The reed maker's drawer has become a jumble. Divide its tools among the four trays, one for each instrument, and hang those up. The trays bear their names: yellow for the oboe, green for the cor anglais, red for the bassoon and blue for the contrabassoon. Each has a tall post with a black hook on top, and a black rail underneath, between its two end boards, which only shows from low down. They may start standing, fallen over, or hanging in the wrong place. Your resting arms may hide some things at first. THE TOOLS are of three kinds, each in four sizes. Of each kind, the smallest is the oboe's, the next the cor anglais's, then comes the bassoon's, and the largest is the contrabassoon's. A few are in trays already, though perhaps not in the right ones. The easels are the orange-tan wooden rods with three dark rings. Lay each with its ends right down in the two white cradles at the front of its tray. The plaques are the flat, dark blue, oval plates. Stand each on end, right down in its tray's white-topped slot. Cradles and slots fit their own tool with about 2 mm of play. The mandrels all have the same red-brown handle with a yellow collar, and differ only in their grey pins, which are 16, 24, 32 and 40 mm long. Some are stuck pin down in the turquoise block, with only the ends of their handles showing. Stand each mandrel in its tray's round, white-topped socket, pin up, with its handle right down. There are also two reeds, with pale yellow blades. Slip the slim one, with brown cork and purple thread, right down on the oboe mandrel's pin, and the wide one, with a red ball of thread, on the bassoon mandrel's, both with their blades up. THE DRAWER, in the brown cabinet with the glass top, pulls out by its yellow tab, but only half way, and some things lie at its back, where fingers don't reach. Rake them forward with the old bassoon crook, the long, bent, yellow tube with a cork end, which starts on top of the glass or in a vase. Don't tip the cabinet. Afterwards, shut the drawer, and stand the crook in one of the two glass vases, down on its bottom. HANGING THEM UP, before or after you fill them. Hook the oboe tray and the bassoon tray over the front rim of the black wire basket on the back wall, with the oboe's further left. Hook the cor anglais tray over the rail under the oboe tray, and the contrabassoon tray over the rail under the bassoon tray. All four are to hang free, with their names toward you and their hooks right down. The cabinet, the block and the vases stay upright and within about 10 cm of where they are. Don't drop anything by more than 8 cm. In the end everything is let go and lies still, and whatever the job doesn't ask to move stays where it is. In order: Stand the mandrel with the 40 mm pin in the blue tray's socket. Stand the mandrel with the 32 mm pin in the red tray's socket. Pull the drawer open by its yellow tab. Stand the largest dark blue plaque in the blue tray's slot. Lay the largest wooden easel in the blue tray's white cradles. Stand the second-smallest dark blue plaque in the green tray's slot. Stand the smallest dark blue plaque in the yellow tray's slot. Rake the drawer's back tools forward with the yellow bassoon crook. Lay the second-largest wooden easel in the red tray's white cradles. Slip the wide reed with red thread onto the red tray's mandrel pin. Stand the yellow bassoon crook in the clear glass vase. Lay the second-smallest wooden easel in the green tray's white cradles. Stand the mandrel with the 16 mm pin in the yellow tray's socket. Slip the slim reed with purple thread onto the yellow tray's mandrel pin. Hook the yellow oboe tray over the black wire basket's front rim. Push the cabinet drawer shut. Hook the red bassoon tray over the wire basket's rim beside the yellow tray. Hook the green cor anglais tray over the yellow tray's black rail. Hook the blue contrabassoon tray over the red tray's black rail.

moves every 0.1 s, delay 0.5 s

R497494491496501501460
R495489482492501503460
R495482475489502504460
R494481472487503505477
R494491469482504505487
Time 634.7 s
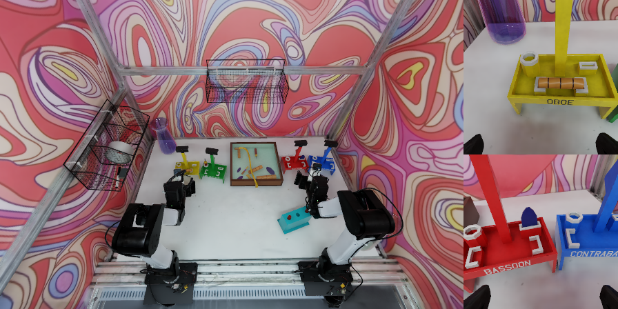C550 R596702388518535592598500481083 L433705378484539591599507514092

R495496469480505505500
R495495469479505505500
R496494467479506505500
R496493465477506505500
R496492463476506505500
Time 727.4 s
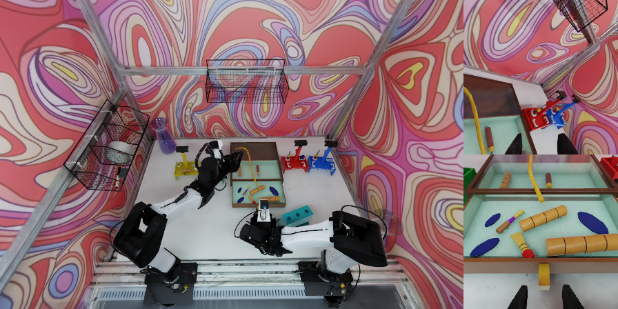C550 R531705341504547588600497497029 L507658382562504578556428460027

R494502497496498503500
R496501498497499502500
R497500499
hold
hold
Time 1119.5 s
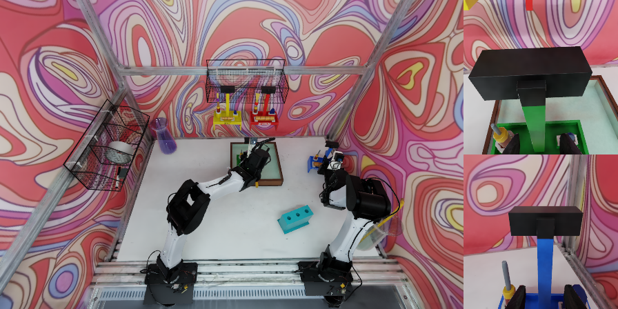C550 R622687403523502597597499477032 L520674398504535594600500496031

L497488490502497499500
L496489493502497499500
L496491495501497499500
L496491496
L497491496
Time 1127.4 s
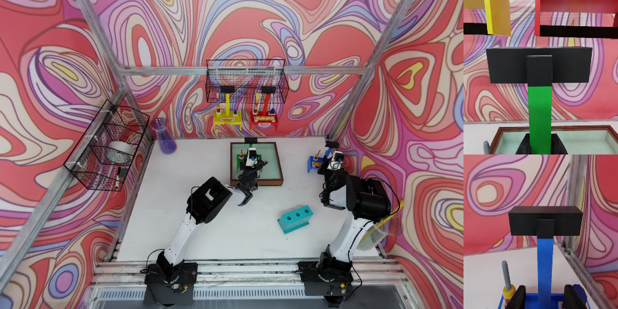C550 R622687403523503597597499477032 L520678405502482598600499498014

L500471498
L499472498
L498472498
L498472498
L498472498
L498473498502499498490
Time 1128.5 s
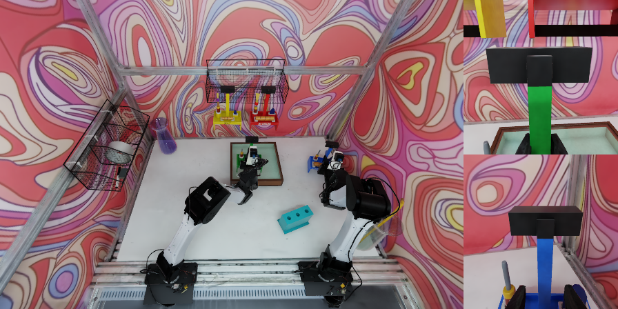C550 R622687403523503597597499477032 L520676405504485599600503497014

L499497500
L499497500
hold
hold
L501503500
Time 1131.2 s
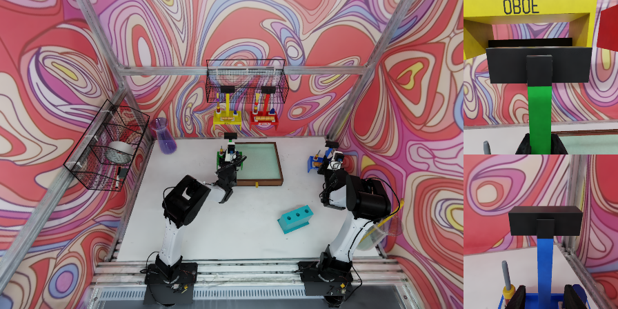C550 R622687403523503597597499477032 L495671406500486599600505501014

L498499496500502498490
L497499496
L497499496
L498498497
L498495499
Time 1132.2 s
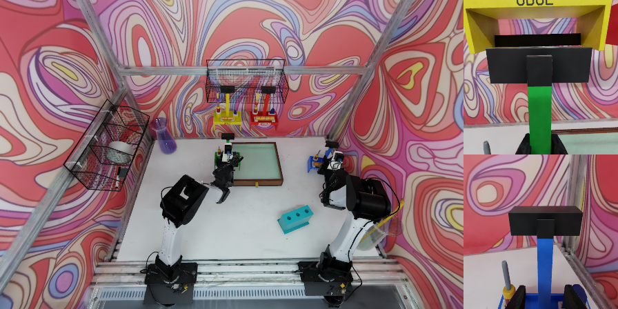C550 R622687403523503597597499477032 L492672406501486599600503499014

L500502500
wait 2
L500504504
L501506507500501500490
L501509510499501501490
L502513513
L504512516
L505513519
L505513520
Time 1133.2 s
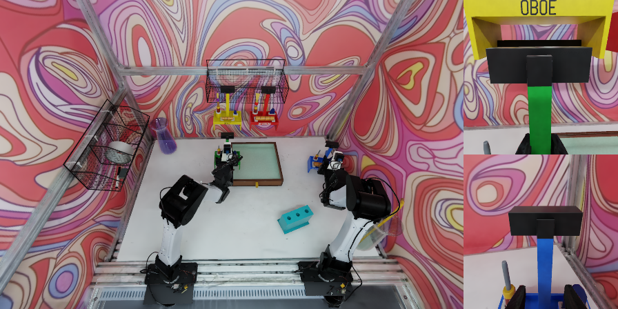C550 R622687403523503597597499477032 L492671406501485599600502499014

L505513521497501501490
L505513521497501502490
L505515521496501502490
L505515519496501503490
L506515517495501503490
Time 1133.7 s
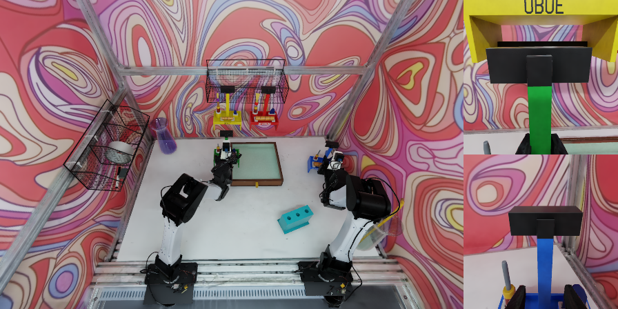C550 R622687403523503597597499477032 L491670411501483599600501499014

L506514515495501503490
L506513514495501502490
L505513514495500502490
L505513515495500502490
L505512515496500502490
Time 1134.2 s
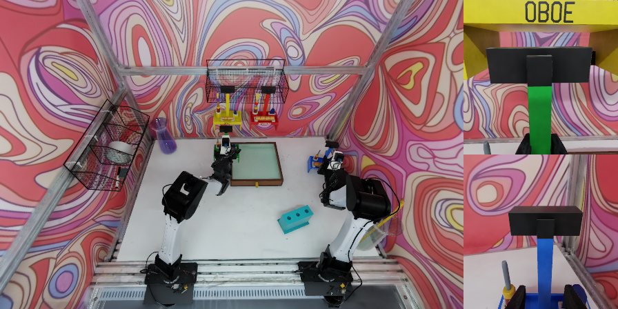C550 R622687403523503597597499477032 L491668416501482598600501499014

L504512515496500502490
L504514513496500502490
L504514513496500502490
L505513512496501502490
L505511512496501502490
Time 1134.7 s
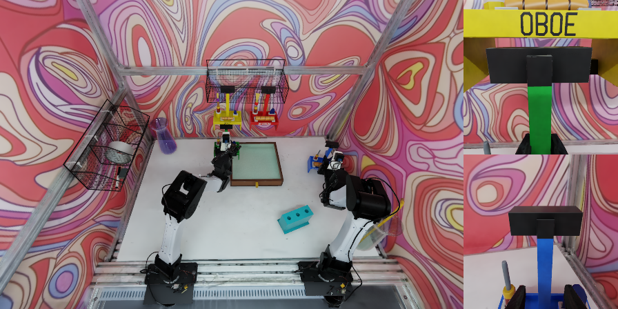C550 R622687403523503597597499477032 L491665419501482598600501499014

L505509512497501502490
L504508512497500502490
L504505511498500501490
L504502511
L503502510
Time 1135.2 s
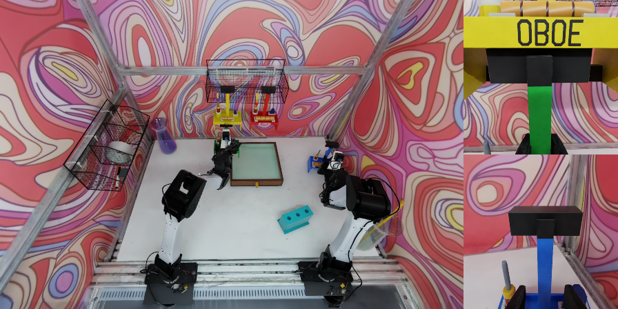C550 R622687403523503597597499477032 L491665421501483599600501499014

L503502509
L503502507
L504502507
L504502507
L503502506
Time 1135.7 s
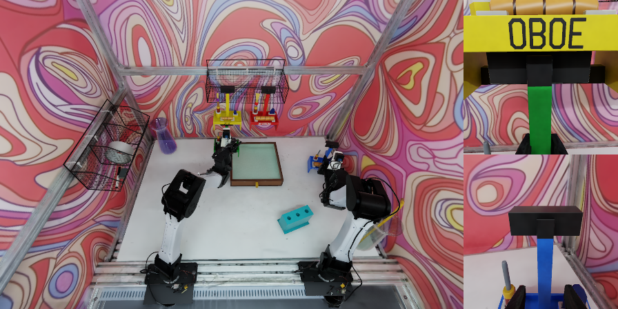C550 R622687403523503597597499477032 L491665422502486599600503499014

L502503503
L501502501
L500502500
L500502500
L500503500
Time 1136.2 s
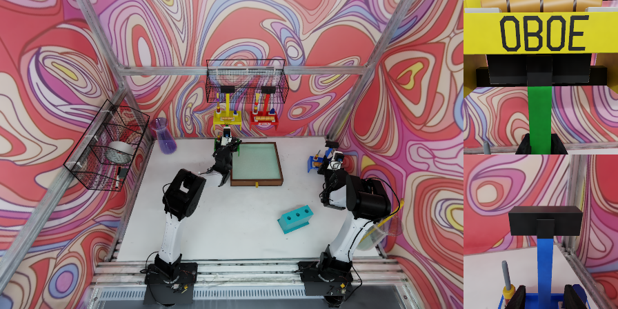C550 R622687403523503597597499477032 L492665424502485599600502499014

L500502500
L500502500
L500502500
L500502500
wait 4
L500502502
L501503505
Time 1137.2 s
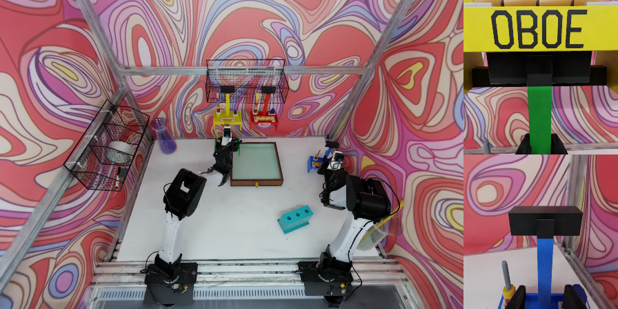C550 R622687403523503597597499477032 L492665424502486599600503498014

L501503507
L500502508500501500490
L499500508
L499500508
L500501508
L502503507
L502504507
L502505508
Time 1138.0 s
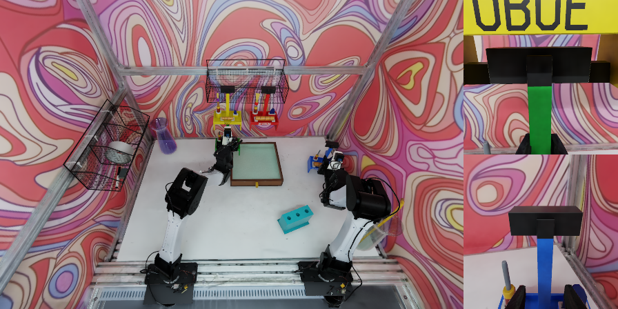C550 R622687403523503597597499477032 L492666427502485599600503498014

L501504508
L500503508498501501490
L500504506
L501505504
L501505502
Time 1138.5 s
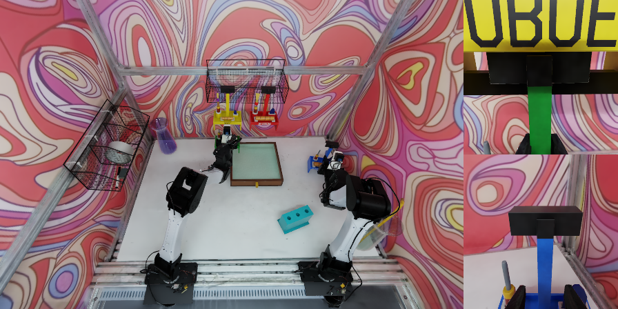C550 R622687403523503597597499477032 L492665430502483599600502498014

L502505502
L502505502
L501504501
L501504501
L501504501
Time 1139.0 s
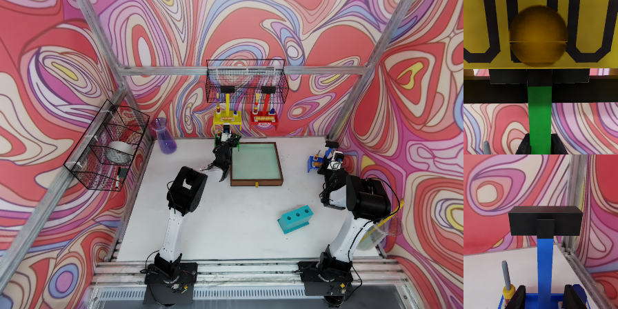C550 R622687403523503597597499477032 L492665431502483598600502498014

L501504501
L501504501
L501504501
L501504501
L501504501
L501504501
L501504501
L501507501
L502510501497500501490
L502510501497500501490
L502513500497500501490
L502516500496500501490
L502517500496500501490
L502518499496500501490
L502520499496500502490
L501520499497500502490
L501521499498500502490
L501521499500499502490
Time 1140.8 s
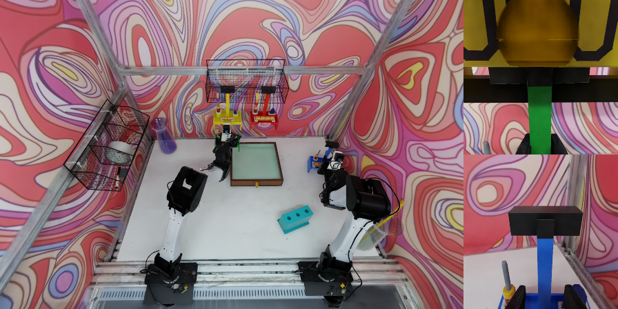C550 R622687403523503597597499477033 L492665431503483599600501498014

L500520499501499502490
L500518498
L500515498
L499513498
L499513498498499503490
L499513498498499503490
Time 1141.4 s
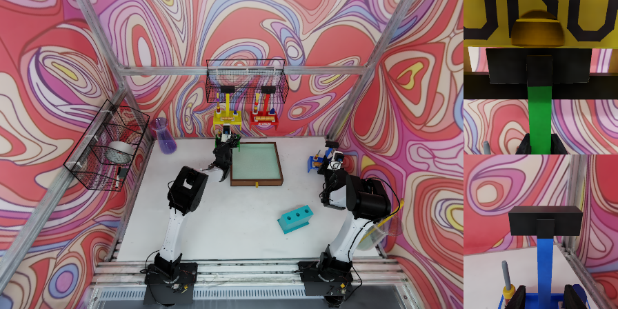C550 R622687403523503597597499477033 L492666431503481598600500497014

L499513498
L499511498
L499506498
L500504499
L500504499
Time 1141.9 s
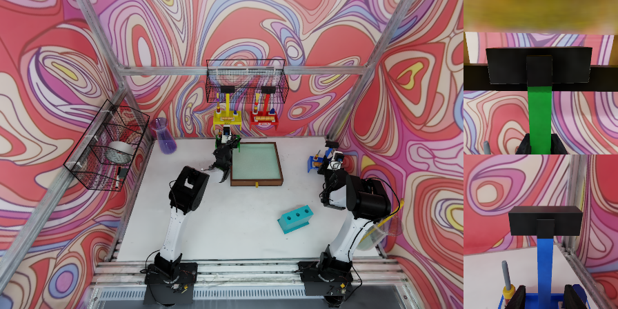C550 R622687403523503597597499477033 L492668431503481598600501497014

L500504499
L500504500
L499504500
L499504500
L500504500
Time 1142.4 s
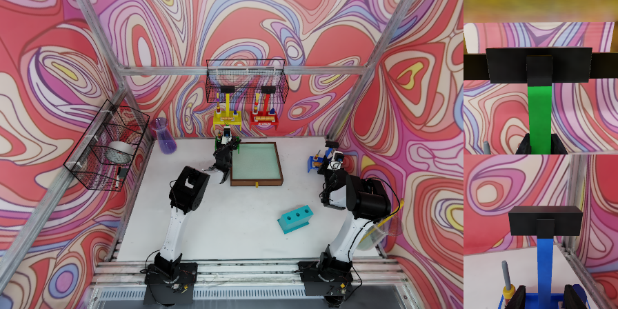C550 R622687403523503597597499477033 L492669431503481598600502498014

L500504500
L499504501
L499504501
L500504500
L501503500
L501503501501500500490
L500502502502500500490
L500502502502500500520
L500502502502500500520
L501501502501500500515
L500495501
L500490500503500499500
L500489500503500499500
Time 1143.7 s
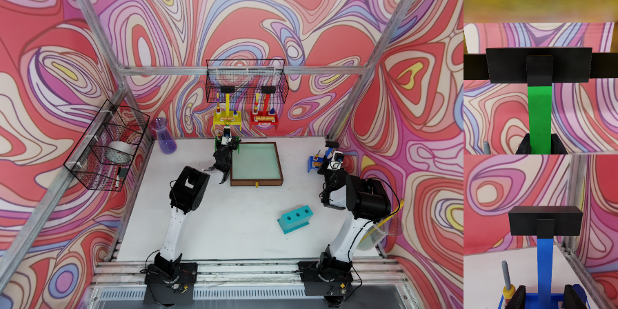C550 R622687403523503597597499477033 L492669431503480598600503498017

L501491492503500499500
L501493485503500499500
L500496479
L500494477
L502483477504501498500
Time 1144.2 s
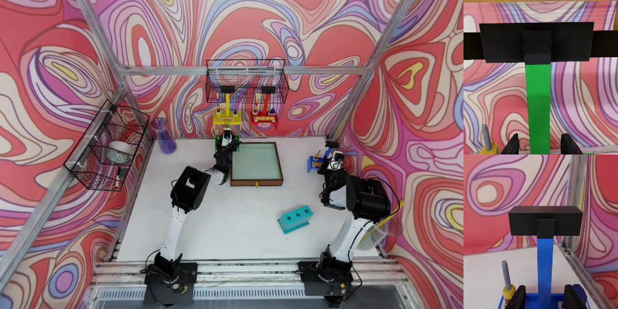C550 R622687403523503597597499477033 L492672431503482598600503498032

L502476480505501498500
L501474482506500498500
L500475484506500498500
L501477485505500498500
L501478485504500498500
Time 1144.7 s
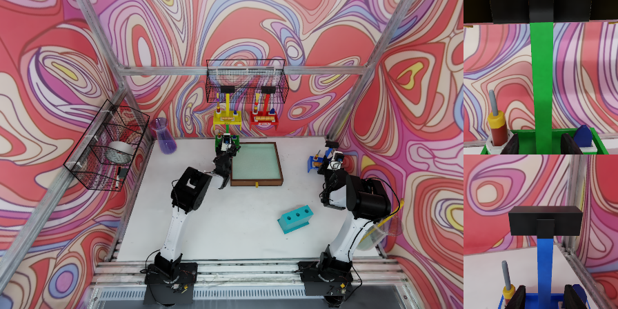C550 R622687403523503597597499477033 L491679426502485599600504498032

L501478486505500498500
L501477488505500498500
L500477491505500498500
L500478493504500499500
L501478493504500499500
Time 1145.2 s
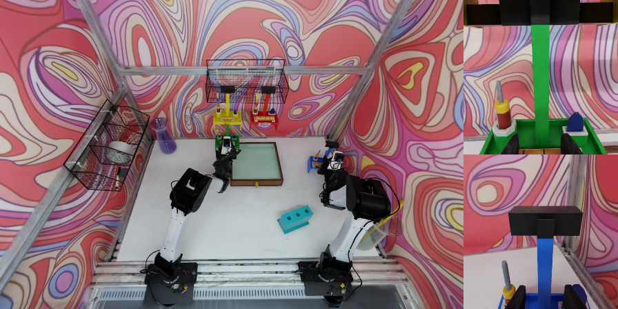C550 R622687403523503597597499477033 L491678422502484599600504498032

L501478493504500499500
L501478493504500499500
L501480495504501499500
L501487497
L500498499
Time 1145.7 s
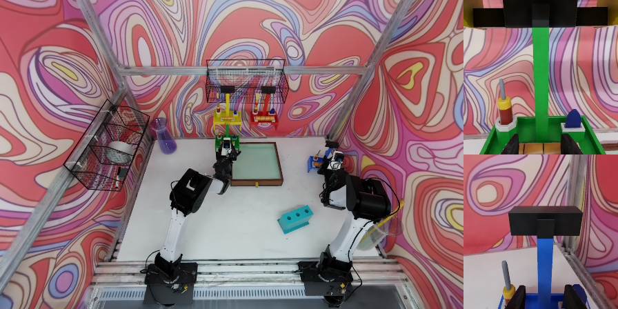C550 R622687403523503597597499477033 L491678421502483599600503499032

L501505500
L501506501
L501504501
L501504501
L501504501
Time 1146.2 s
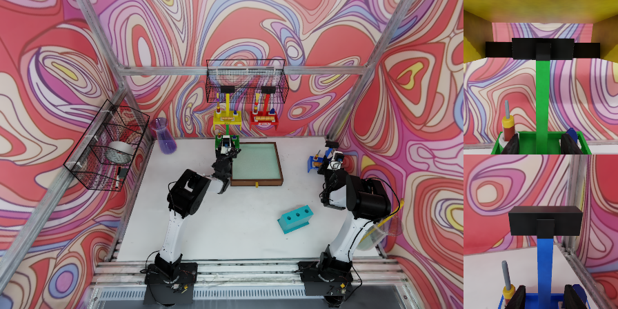C550 R622687403523503597597499477033 L491671419502478598600501498032

L501504501
L501503501
L501503501
L500503501
L500503501
R501500507 L500503501
R502499512 L500503501
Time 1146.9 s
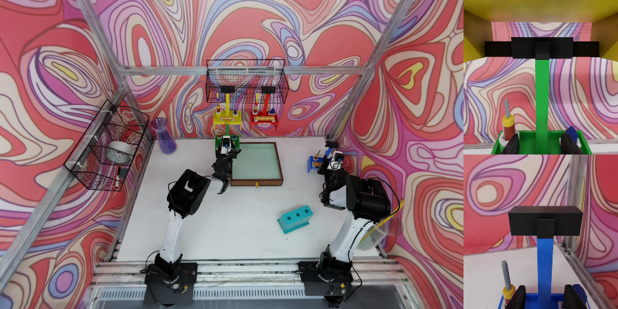C550 R622687403523503597597499477033 L491671419502479598600501498032

R503499516 L500503501
R502503517 L500503501
R502509513497499501500 L500503501
R501511512496499501500 L500503501
R501510511497499501500 L500503501
R501509512 L500502500
R501509512 L500502500
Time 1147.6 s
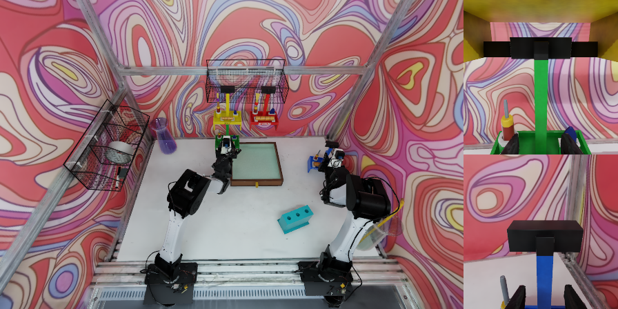C550 R623683406523499597597499477033 L491671419503479598600502498032

R500509510
R499509507 L500502500
R499509504
R500508504
R500508504
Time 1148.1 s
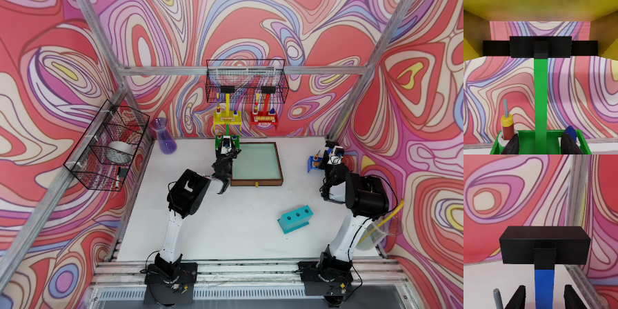C550 R624684410523500597597499477033 L491672419503479598600502498032

R499508504
R499507503
R499504502
hold
hold
R500500500500500500474
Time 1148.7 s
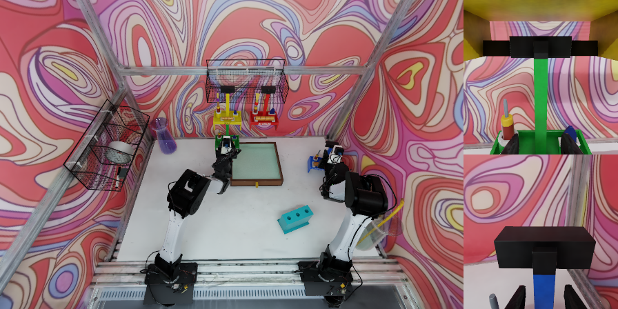C550 R624686411523502597597499477033 L491672419503479598600502498032

R500500500500500500474
R500500500500500500488
R500500500500500500493
R500500500500500500493
R500500499500501500493
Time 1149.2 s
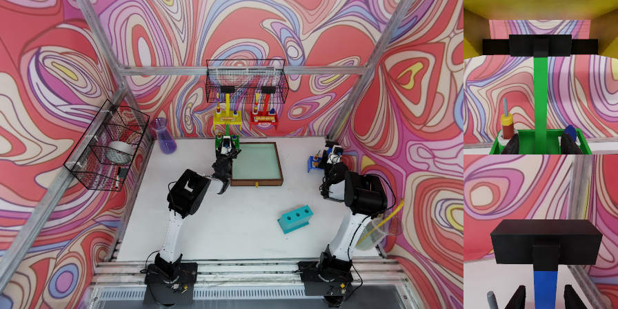C550 R624686411523503597597499477019 L492672419503479598600502498032

hold
hold
hold
hold
R501494499
